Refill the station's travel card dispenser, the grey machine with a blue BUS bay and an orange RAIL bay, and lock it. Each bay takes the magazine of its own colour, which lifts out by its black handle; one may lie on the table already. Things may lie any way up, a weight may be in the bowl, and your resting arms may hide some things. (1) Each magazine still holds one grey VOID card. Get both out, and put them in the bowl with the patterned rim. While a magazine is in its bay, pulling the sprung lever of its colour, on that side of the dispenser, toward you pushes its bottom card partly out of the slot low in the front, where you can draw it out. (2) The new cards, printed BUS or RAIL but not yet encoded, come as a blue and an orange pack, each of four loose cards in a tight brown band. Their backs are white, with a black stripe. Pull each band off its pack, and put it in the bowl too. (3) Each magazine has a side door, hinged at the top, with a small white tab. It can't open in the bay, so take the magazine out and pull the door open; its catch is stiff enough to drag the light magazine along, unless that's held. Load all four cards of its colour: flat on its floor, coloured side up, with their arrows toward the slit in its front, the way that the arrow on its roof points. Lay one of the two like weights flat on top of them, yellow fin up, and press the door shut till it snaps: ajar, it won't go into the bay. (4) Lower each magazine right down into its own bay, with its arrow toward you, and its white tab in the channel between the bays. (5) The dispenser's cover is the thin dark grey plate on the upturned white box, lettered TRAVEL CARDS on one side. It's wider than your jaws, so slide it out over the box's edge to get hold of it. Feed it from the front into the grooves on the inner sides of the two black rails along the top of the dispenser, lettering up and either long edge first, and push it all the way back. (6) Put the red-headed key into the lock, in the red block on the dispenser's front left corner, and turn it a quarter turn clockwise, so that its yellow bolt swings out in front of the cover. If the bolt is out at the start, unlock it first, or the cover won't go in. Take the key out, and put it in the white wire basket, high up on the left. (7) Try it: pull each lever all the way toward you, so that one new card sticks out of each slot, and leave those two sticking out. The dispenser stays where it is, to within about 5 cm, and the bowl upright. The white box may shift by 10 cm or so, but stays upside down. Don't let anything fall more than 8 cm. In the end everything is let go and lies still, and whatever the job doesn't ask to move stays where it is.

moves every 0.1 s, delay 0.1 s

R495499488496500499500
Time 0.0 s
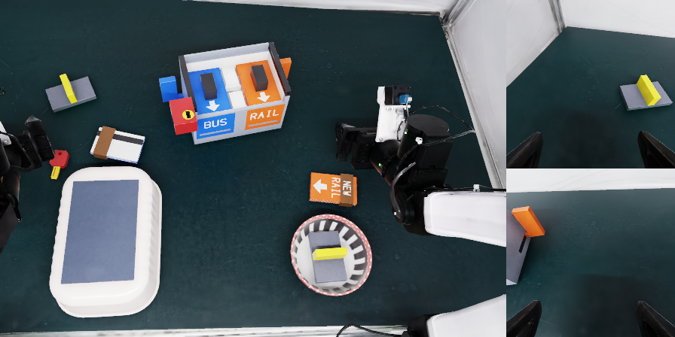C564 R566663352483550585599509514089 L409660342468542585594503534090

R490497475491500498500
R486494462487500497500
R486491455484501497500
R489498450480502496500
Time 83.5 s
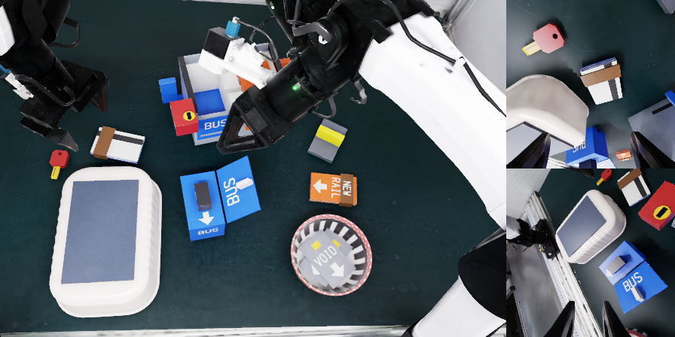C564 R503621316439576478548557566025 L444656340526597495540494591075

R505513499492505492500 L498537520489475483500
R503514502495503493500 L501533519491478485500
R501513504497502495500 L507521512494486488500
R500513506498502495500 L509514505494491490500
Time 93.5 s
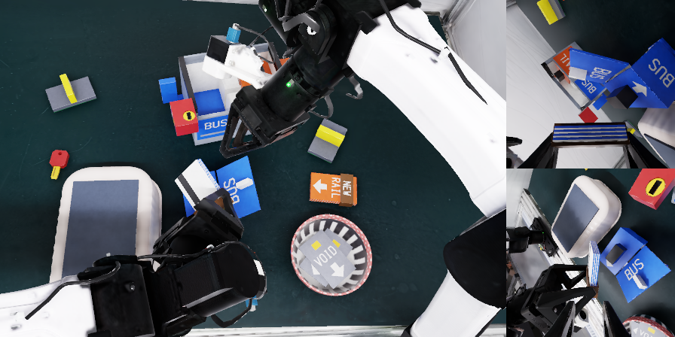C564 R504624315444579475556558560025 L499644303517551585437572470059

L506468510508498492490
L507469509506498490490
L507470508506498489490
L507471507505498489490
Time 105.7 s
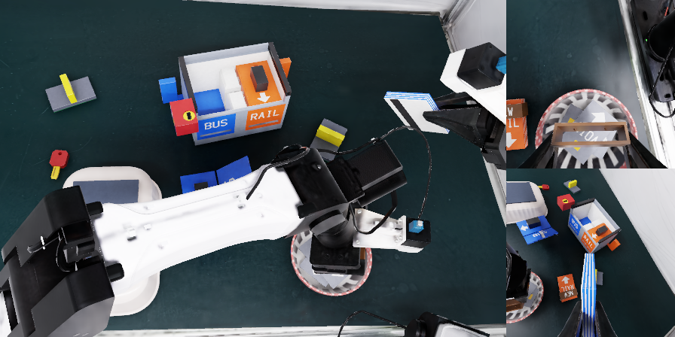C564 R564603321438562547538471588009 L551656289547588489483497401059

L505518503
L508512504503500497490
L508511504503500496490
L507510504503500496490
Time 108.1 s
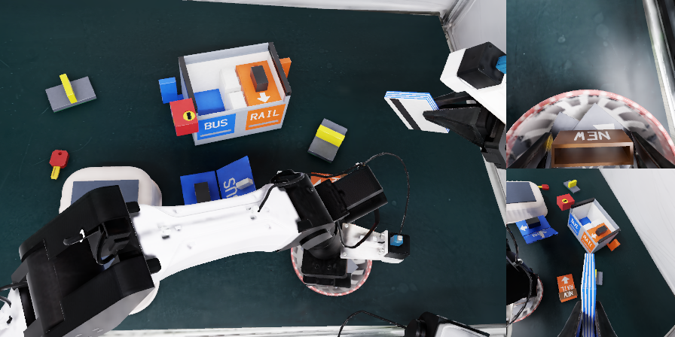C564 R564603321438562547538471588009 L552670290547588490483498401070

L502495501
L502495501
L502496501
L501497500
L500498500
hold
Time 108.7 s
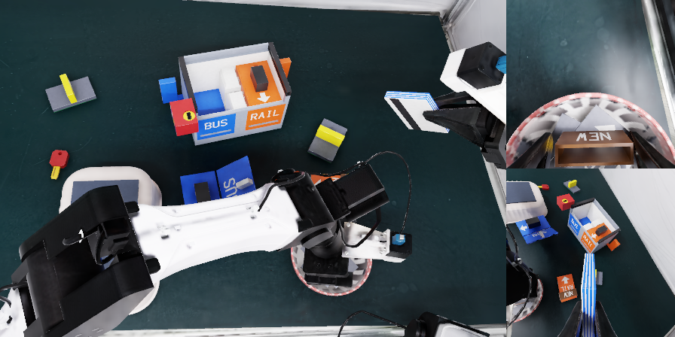C564 R564603321438562547538471588009 L553669290548587491483499401070

hold
L494487501
L488476502
L486459501
L485444502500498499500
L479447500501489497500
L471459498502481497500
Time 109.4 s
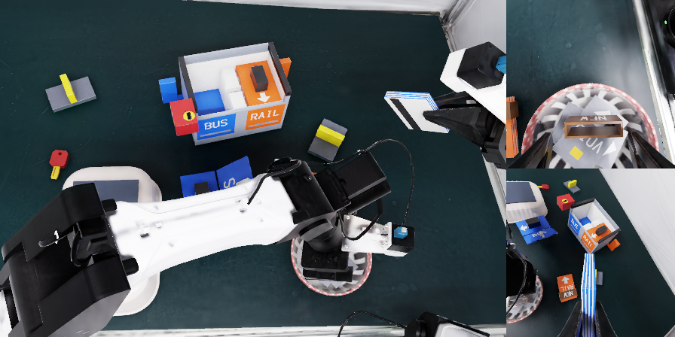C564 R564603321438562547538471588009 L550657291550586493484501401070

R495505498507495497492 L462477499501472498500
R491510497513490494492 L463488504502466497500
R488514495520486492492 L467494507503463495468
R485510496525483491492 L469493509503461494468
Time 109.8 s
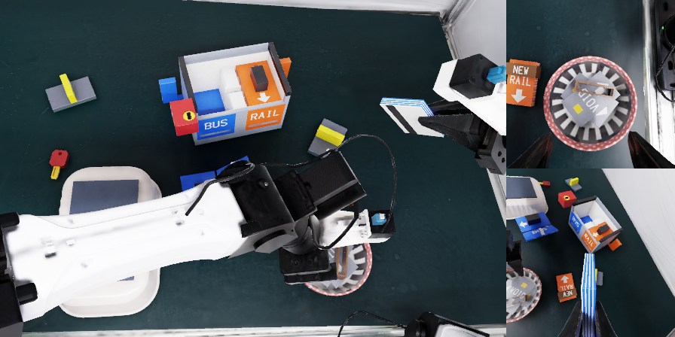C564 R563608320437562547532466588009 L537652290550586509511503401056

R485508497529482490492 L470490513504459492482
R484507499531481490492 L470488516504458491500
R486506500529482491492 L469490516504458491500
R487503501527484492492 L469493516504459492500
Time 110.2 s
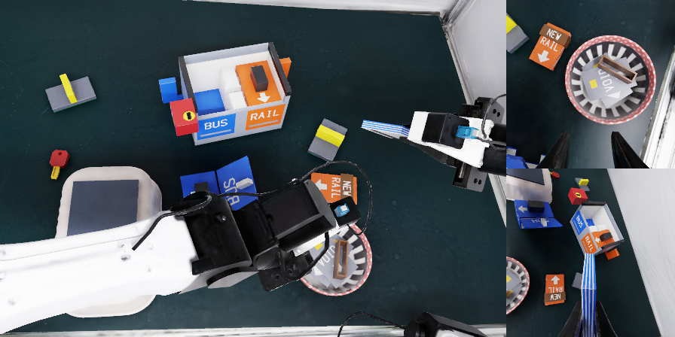C564 R559614318434556550515444582009 L527650292547583530546506411039

R491497502520488494492 L467496517504458492500
R493494502514492496492 L465498518504458493500
R496491502509495498492 L464499518504458493500
R496493500506496499492 L464499517504459494500
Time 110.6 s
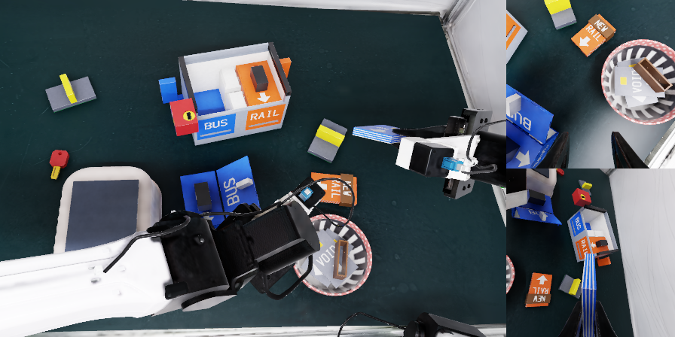C564 R558615319432552552506433574009 L519650296537580548575505434039

R496494499505497500492 L461502516504458495500
R496494499504497500492 L457504515504458496500
R496495499503498500492 L454506516504457498500
R497497498 L453508517504456499500
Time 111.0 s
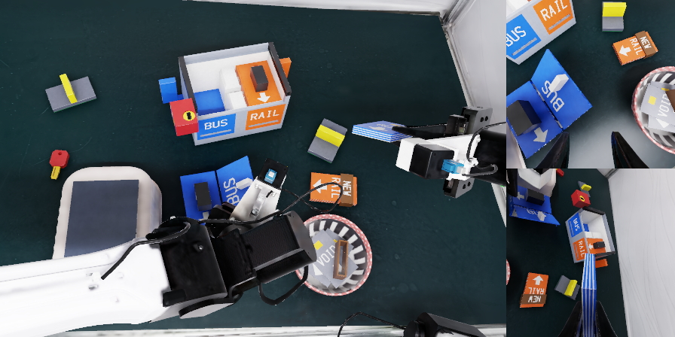C564 R557614319431551552504431572009 L511649300521576561594501467039

R499498499 L455509516504458500500
L458510516504459500500
L462509513504465501500
L464507513504468502500
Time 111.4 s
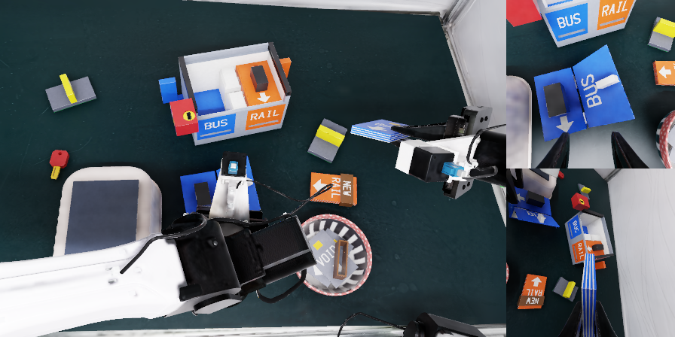C564 R557613318431550552503430571009 L503651304501575566600497502039

L472505509503478503500
L477503505503486505500
L482503502502492506500
L485502502502495506500
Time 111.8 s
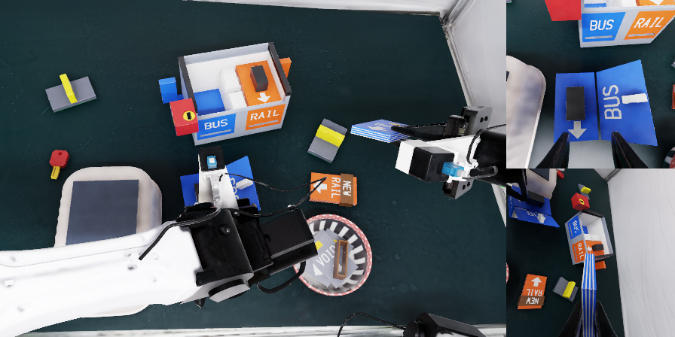C564 R557613318431550552503430571009 L499651305492575566598495518039

L487502502502496506500
L487503502502497506500
L489503502502497506500
L492502502501498504500
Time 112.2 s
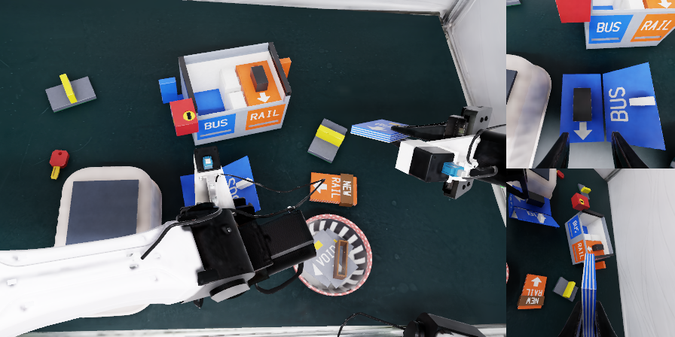C564 R557613318431550552503430571009 L497652306488574566598497521039

L495502501
L498500501
hold
hold
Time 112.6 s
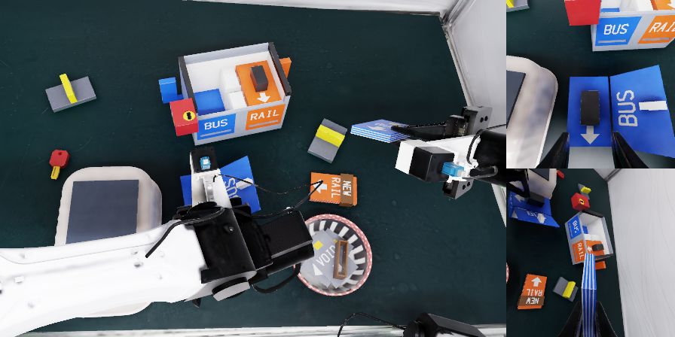C564 R557613318431550552503430571009 L496652306485573567598500522039

hold
L500506505
L499511510
L499511509
L499515509
L501516507
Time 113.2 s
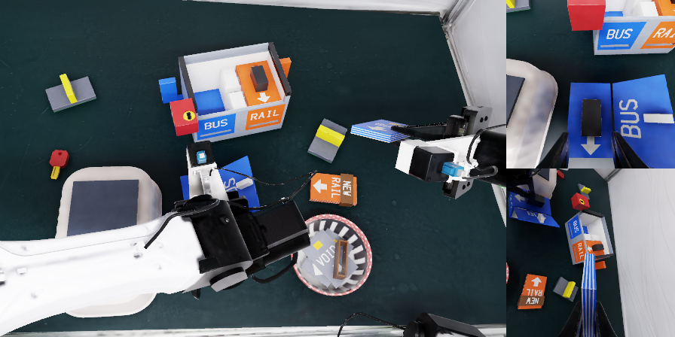C564 R557613318431550552503430571009 L495653309485573567597499524039

L501516508
L501514506
L502513505
L502512504499503499500
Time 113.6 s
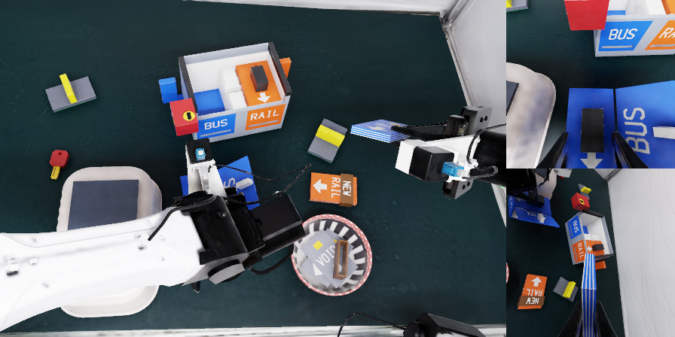C564 R557613318431550552503430571009 L494656312484572567597499524039

L501513504
L501514504
L502512503
L503510501498502499500
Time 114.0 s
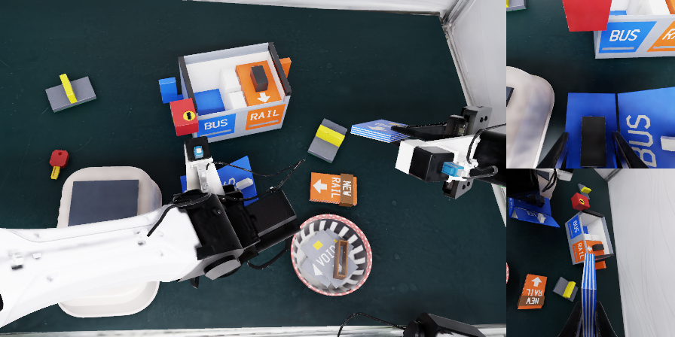C564 R557613318431550552503430571009 L494658314485572568597498524039

L503509499498502500500
L503508498498502500500
L503508498498503500500
L503506498498502499500
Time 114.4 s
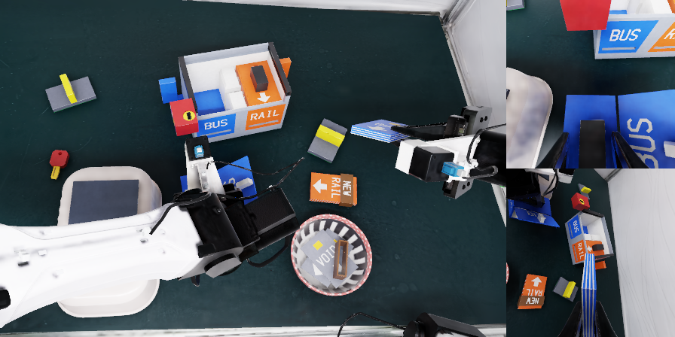C564 R557613318431550552503430571009 L494659314485572568597499523039

L502505498498502499500
L501504498498501500461
L501503498499501500461
L500502499499501500479
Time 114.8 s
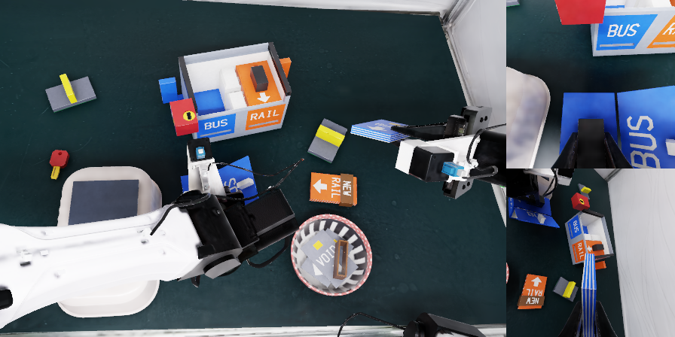C564 R557613318431550552503430571009 L494660314486573567598499522022

L500502499499500500479
L499502499499500500479
L499502498
L499502499
L499502499
L500501499
L499502499
L499502499
L500502499
L499502499
R494507492504497499492 L499490499
R487514484508495497492 L499478498
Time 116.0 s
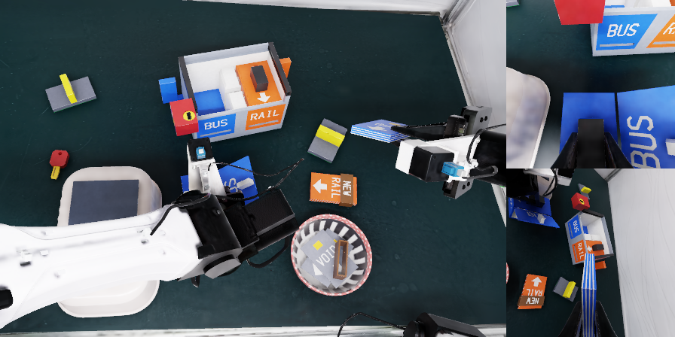C564 R557614318431550552503430571009 L494660314486573567598499522022

R481521476513492495492 L503467498497505496490
R477521473518489494492 L506458497496511493490
R478520476521489493492 L511453498495517488490
R478521478521489492492 L515452499495521485490
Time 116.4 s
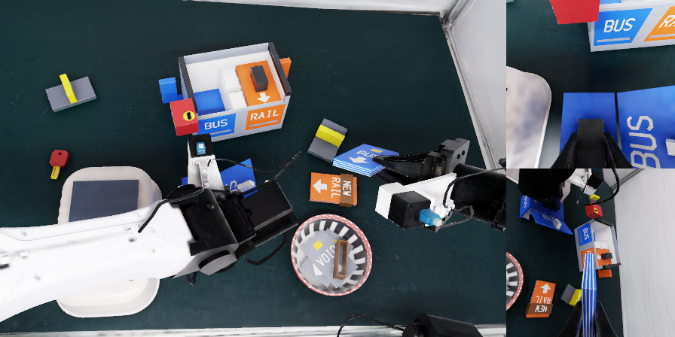C564 R550622308428547551495423564009 L495654312494578562599497514022

R479519480521489492492 L516459498494524484490
R481518482521490492492 L519465496493526484490
R482518482521491492492 L522466495493527483490
R481521480521491492492 L524463495493528481490
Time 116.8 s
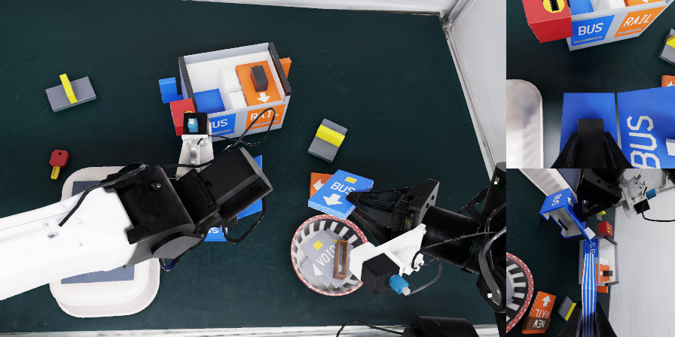C564 R542629298423542549483414547009 L497647311516584552599484494022

R484518484519493494492 L524464495495525482490
R488513490516496495492 L523464495497523483490
R495505501511501497492 L520469496500516486490
R499499506508503498492 L517470499503510488490
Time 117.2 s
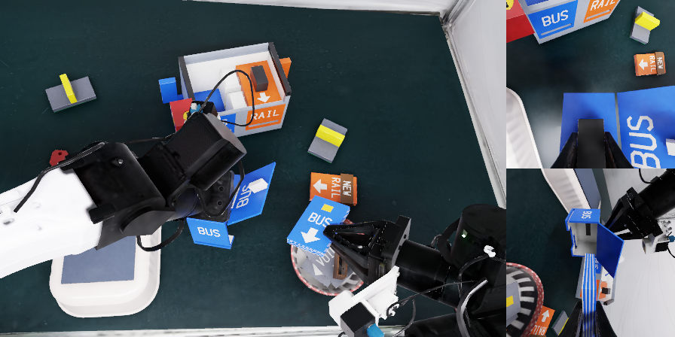C564 R537636290420539546474409533009 L500644309535586537593472477022

R494499512506504500492 L514469503505505490490
R485502514506503500492 L512469505506503490490
R477505516505502501492 L510470507507501491490
R475504522505505501492 L510470508507500491490
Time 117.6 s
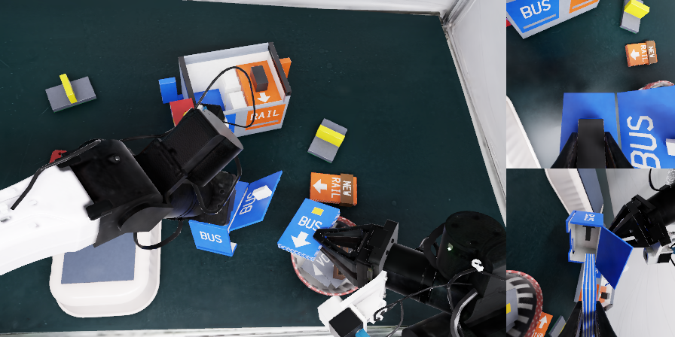C564 R532639290419541543471410532009 L501644308538586534592470473022

R479500526506508502492 L509472508506500492490
R482495525508508504492 L507479507505500494490
R490488522509508505492 L504489505503500497490
R495485517509507505492 L501498502
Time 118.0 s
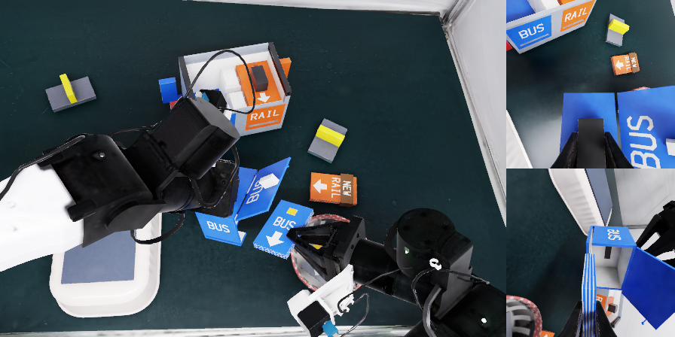C564 R526643293422544544470411534009 L503636310545580539589465471022

R498484513509505505492 L500502500
R499487509507503504492 L499502500
R499489507506502504492 L499502500
R499490506506502503492
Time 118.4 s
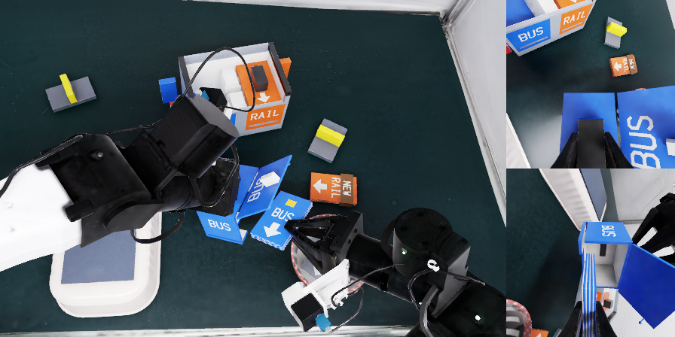C564 R526641295422541548472410532009 L503636310545580539589465471022

R499492505505502503492 L500502500
R499494504504501502492
R499496502 L500502500
R499498500 L499502500
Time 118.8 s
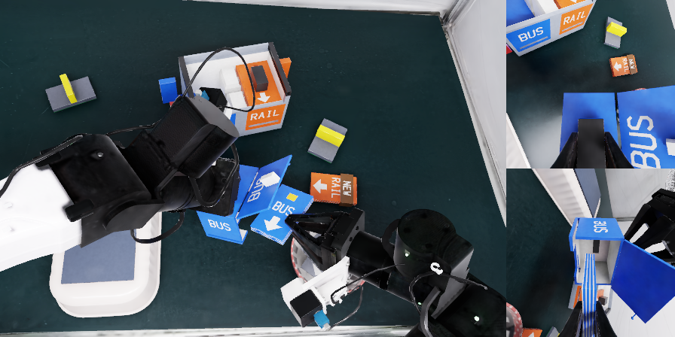C564 R526639297422537551475408529009 L503636310545580539589465471022

L500502500
hold
hold
hold
L500502500
L500502500
L500502500
L500502499
L499502499
L499502500
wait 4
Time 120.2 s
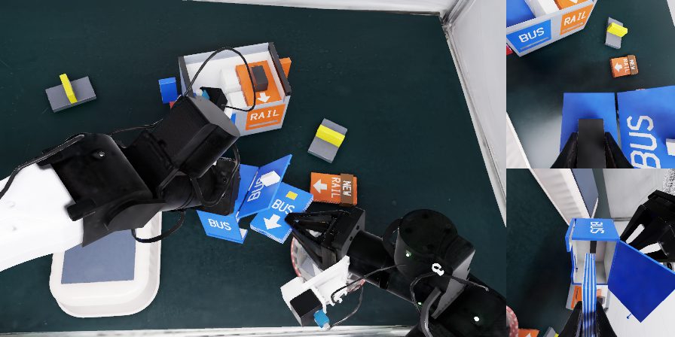C564 R526639297422536551475407528009 L503637310544581540589465471022

hold
R494504501498500500492
R489507503
R488507505498501501492
R490503509499504502492
R491496511502505504492
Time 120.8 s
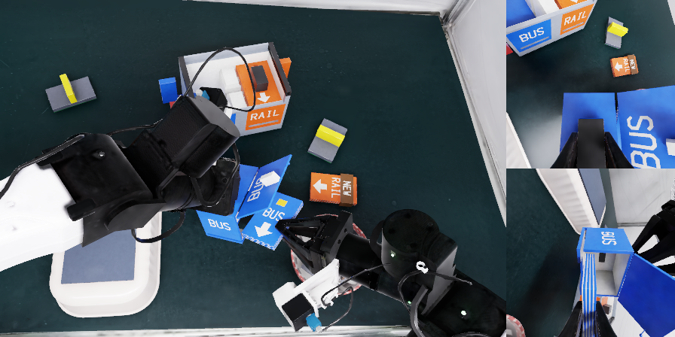C564 R522644295422541547472409531009 L503637310544581540589465471022

R492493512503505504492
R494493509502504504492
R496493505502504503492
R497493502502502504492
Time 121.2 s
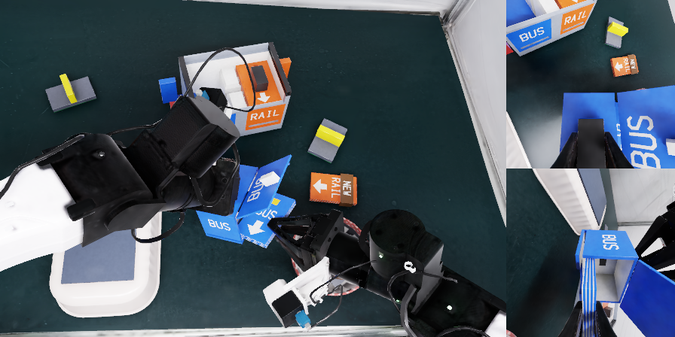C564 R520644296422540548473409531009 L503637310544581539589465471022

R498493500501501504492
R498494500500499504492
R497494499499496505492
R497494499499497504492
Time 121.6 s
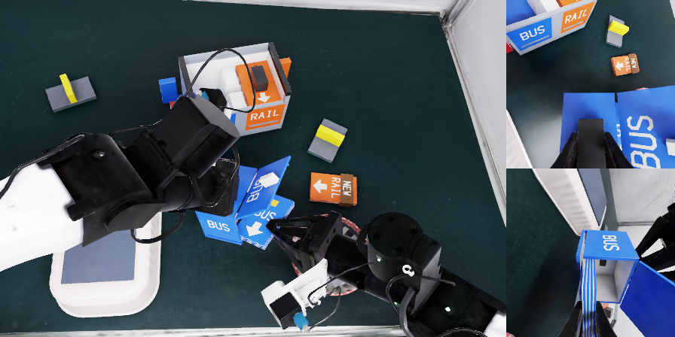C564 R520644296421540547473409531009 L503637310544581539589466471022

R496494498499496504492
R496493499500498504492
R497493500500498504492
R496493499501498504492
R496493499500498504492
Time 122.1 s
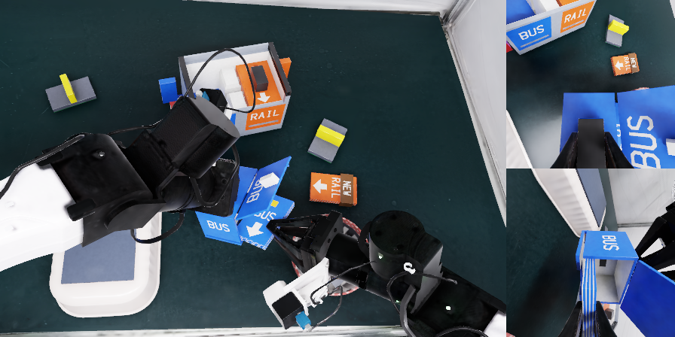C564 R520644296421539546473409532009 L503637310544581539589466471022

R496493499501498503492
R497493500501498503492
R497492500501498503492
R497493500501499503492
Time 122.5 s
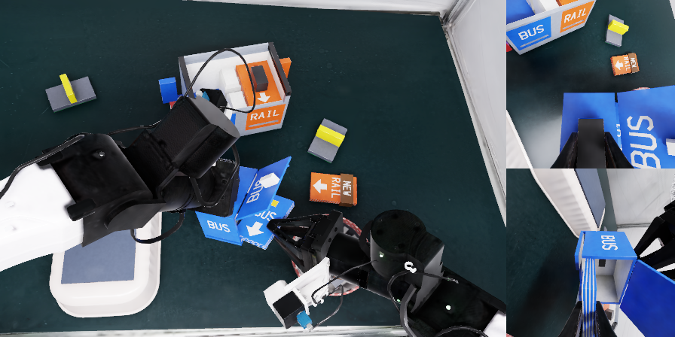C564 R520644296420538546475409532009 L503637310544581539589465471022

R497494499
R497495499
R497496499
R498497499
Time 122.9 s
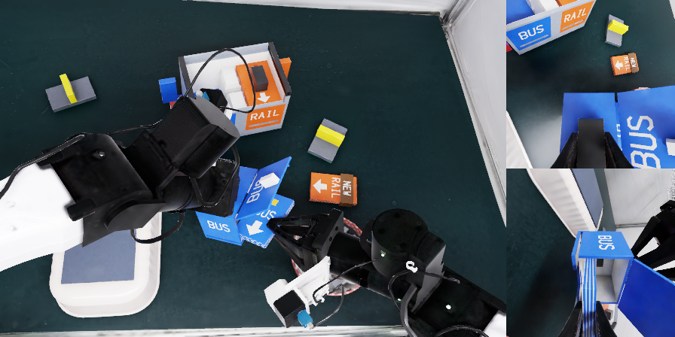C564 R520644296420538546475409532009 L503637310544581539589465471022

R498496499
R498497499
R498498499
R498498499
R499498499
R499498499 L501499501
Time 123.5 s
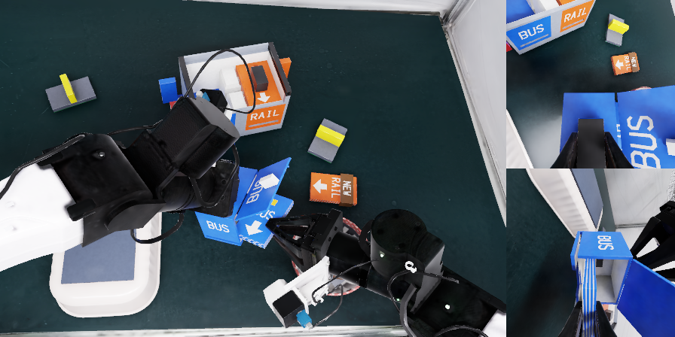C564 R519644296420538546475409532009 L503637309544581538589466471022

R499498499 L501499501
R499498500 L501499501
R499498500 L501498501
R499498500 L501498501
R499498500 L501499501
R498499500499494502492 L501499501
R497500501498489503492 L501499501
R495500502498486504492 L501498501
R492500500498486504492
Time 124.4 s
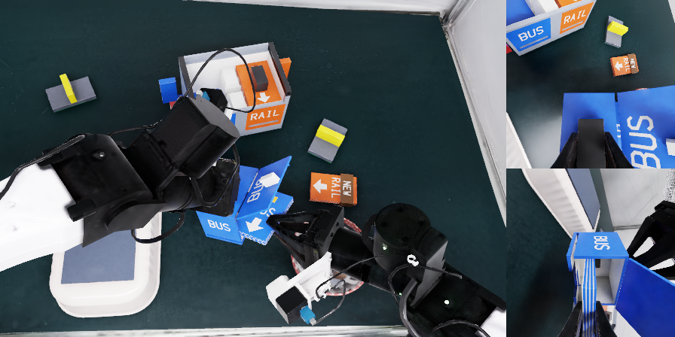C564 R519643298416535542477408532009 L503637310544581540589466471022

R490502500499487503492
R490504502499489502492 L501499498
R488509502499491500492 L502498499
R488512503500494500492 L502498499
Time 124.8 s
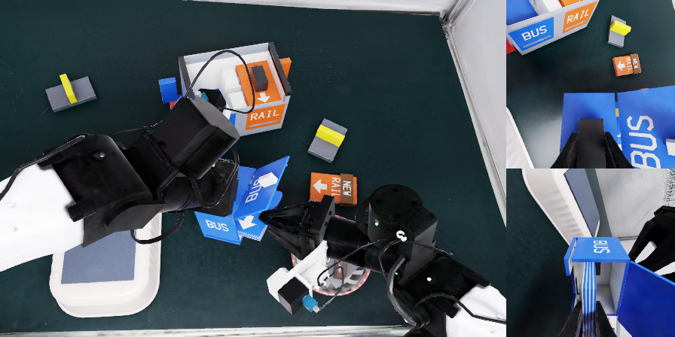C564 R516645299412533533477408532009 L503637310543581539590466472022

R491511501500496499492 L502498500
R493512501499497498492 L502498500
R495514501498499498492 L502498500
R495516501498499497492 L502498500
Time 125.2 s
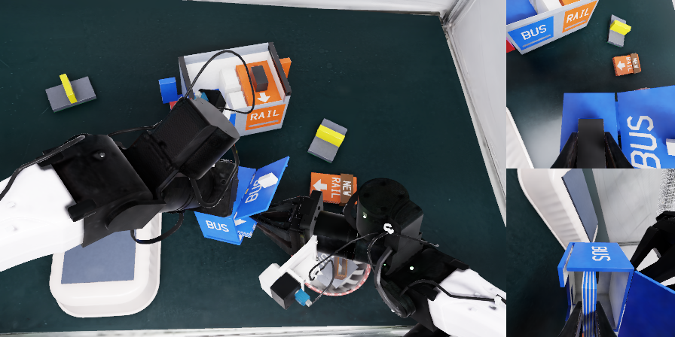C564 R512645301410531531478407529009 L503637310543581539590466472022

R496517501497500497492 L502498500
R497518501497501496492 L502498500
R497520501496501496492 L502498500
R497521500495501495492 L501498500
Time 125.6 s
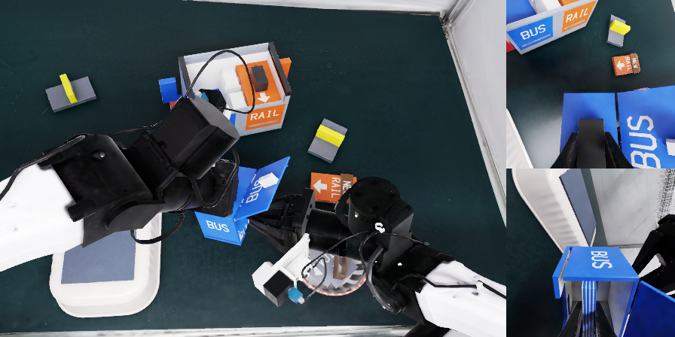C564 R510646302409529530479406527009 L503637310543581539590466472022

R499520499495501495492 L501498500
R502519498495502495492 L501498500
R503518498495502495492 L501498500
R504518498494502494492 L501498500
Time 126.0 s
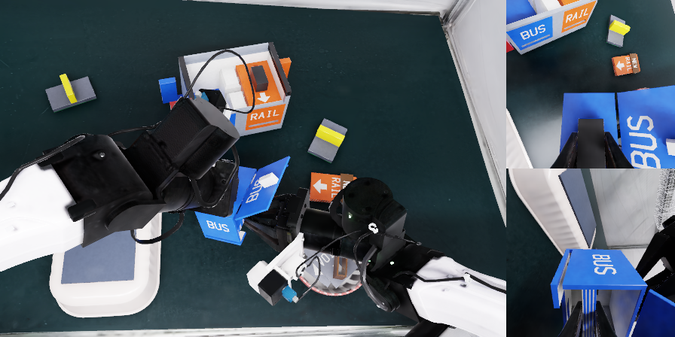C564 R509647302409528530480406527009 L503637310543581539590466472022

R504518498494501494492 L501498500
R504518498494501494492 L501498500
R504518498494501495492 L501498500
R504517498495501495492 L501498500
R504517497495501495492 L502498500
R505516497495501495492 L502498500
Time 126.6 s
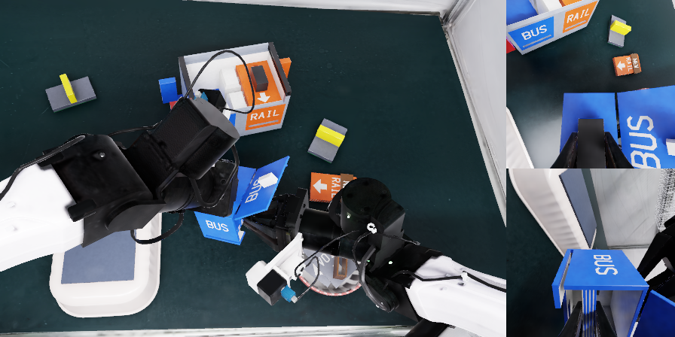C564 R508647302409528530479406527009 L503638310543581539590466472022

R505515498495502495492 L502498500
R505513498496501496492 L502498500
R504509499497501497492 L502498500
R503507500 L502498500
